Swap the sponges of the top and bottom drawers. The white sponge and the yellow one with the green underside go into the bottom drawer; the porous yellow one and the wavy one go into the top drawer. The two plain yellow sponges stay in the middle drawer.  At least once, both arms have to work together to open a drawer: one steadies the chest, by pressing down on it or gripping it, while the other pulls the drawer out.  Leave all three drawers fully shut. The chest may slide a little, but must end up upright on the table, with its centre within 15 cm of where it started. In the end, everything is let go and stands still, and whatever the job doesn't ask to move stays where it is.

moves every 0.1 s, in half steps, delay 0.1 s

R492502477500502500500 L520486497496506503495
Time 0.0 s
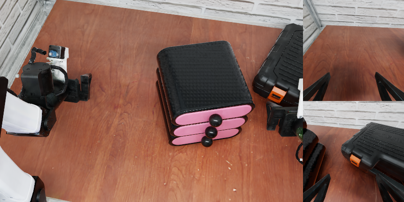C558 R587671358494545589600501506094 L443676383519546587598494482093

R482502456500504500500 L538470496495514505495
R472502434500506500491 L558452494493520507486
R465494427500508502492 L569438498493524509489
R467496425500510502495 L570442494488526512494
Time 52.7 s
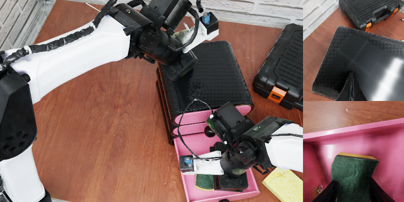C558 R538688313482598504497496600053 L522645366555578528545500411000

R505466495 L493522495493500507500
R503434495 L493524495493498507500
R499402504 L493522495493498507500
R494392511507500505490 L493524495495500507500
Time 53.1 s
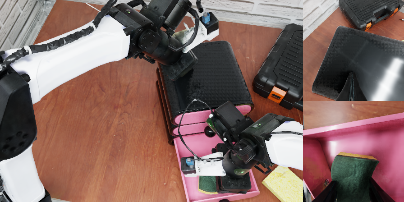C558 R540684311486599498497502600053 L522645366555578528545500411000

R494396513509500507490 L493524495495500509500
R497428507507500505490 L493524495493498507500
R499454504507500503490 L493524495493498507500
R497468507507500505490 L493522495493500507500
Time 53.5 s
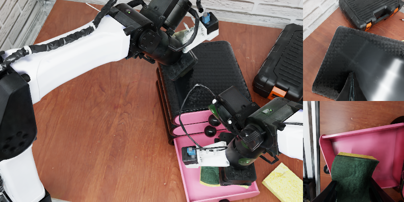C558 R540675311486599498497502600053 L522645366555578528545500411000

R494470511509500507490 L493524495495500509500
R491470516512500508490 L493522495495500507500
R489470518514500508490 L493522495493498507500
R489472518512500508490 L493524495493498507500
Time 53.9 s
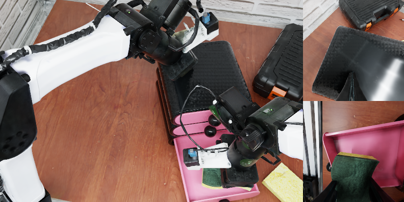C558 R540673311486599498497501600053 L522645366555578528545500411000

R491478516509500505490 L493524495493500507500
R495490509 L493524495493500509500
R499500504 L493522495495500507500
L493522495495498507500
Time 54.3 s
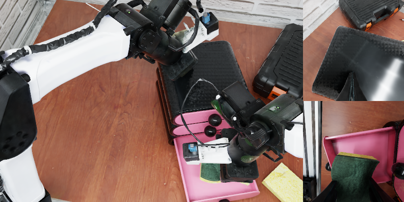C558 R539670313483599502497498600053 L522645366555578528545500411000

L493522495493498507500
L493524495493500509500
R520498501500508500490 L493524495495500509500
R539492501500516500490 L493522495495500507500
R565486499500526500490 L493524495493498507500
R583486490496532499490 L493524495493498507500
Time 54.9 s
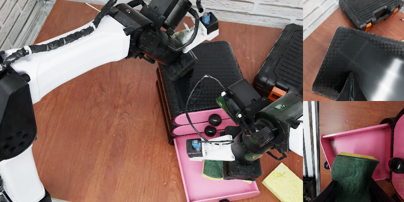C558 R543668315482598505504495600052 L522645366555578528545500411000

R578494484493530497490 L493522495495500507500
R580500480491530497490 L493524495493500509500
R583504476489530498490 L493522495493500507500
R579504474489530498490 L493522495493498507500
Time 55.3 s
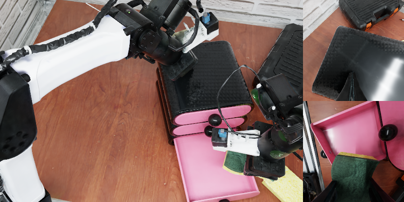C558 R556666315483598509522495597052 L522645366555578528545500411000

R581506474490530500490 L493522495493498507500
R580512470490528500490 L493522495495500507500
R572516469490524500490 L493524495495500509500
R568526468490526502490 L493524495493500509500
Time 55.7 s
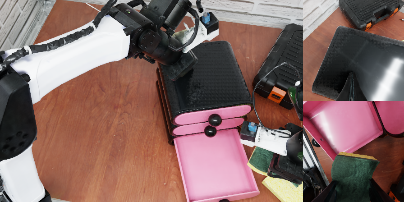C558 R571665313486598511543496590052 L522645366555578528545500411000

R566536468492528503490 L493522495493498507500
R554538470492524503490 L493524493493498507500
R545550476495526505490 L493524495493500507500
R534562484499526504490 L493524495493500509500
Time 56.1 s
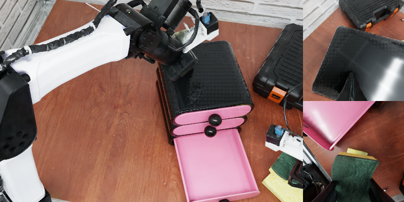C558 R582670309489599509558499582052 L522645366555578528545500411000

R524560486499522504490 L493522495495500509500
R517568493501524504490 L493522495495500507500
R511574502505524503490 L493522495493498507500
R504578501503520504490 L493524495493498507500
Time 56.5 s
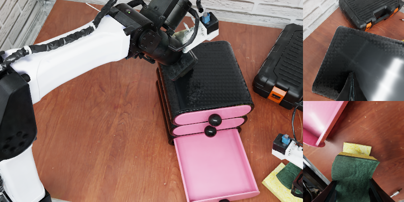C558 R585680306489599510567500574052 L522645366555578528545500411000

R501570504503514504490 L493522495495500507500
R498542513505508503490 L493522495495500507500
R498524511505504503490 L493524493493500507500
R497512509503504504536 L493524495493498507500
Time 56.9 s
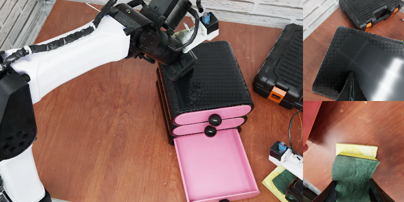C558 R586687307490599511570499571052 L522645366555578528545500411000

R496512499499502504536 L493524495493498507500
R495512493497502505531 L493522495495500507500
R495512493 L493522495495500507500
R494510491 L493524495493500509500
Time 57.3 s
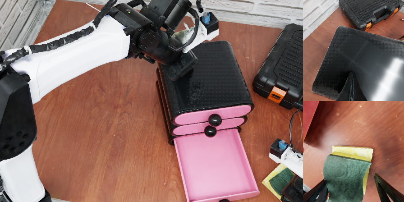C558 R586688307490599512571499571087 L522645366555578528545500411000

R495506493 L493522495493498507500
R495504497 L493524495493498507500
R498486498 L493522495495500507500
R498468500 L493524495495500509500
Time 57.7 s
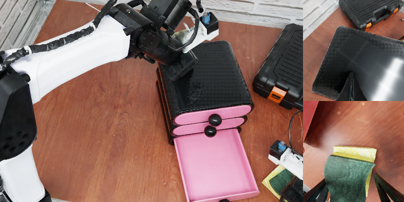C558 R586689306488599511571501570087 L522645366555578528545500411000

R500442500 L493524495493500509500
R501418504 L493522495493498507500
R500418502 L493522495493498507500
R499430492 L493524495495500507500
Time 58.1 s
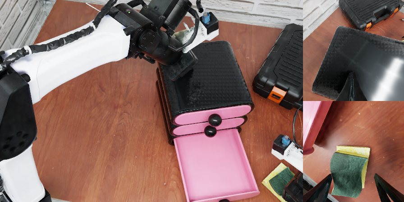C558 R586680309488598514571499570087 L522645366555578528545500411000

R497458484 L493524495495500509500
R497474484 L493522495493500509500
R498484490 L493524493493498507500
R501484496 L493522495493498507500
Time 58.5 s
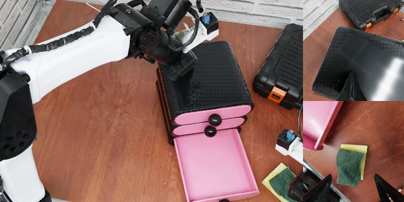C558 R585676307488599510571502570087 L522645366555578528545500411000

R502484502 L493524495495500507500
R503484504 L493524495495500507500
R501486504 L493522495495500509500
R500492502 L493524495493498509500
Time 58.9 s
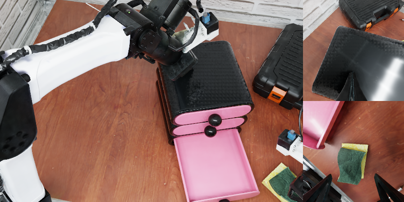C558 R586675307488599511571501570087 L522645366555578528545500411000

L493524495493498507500
L493522495493498507500
L493522495495500507500
L493524495495500509500
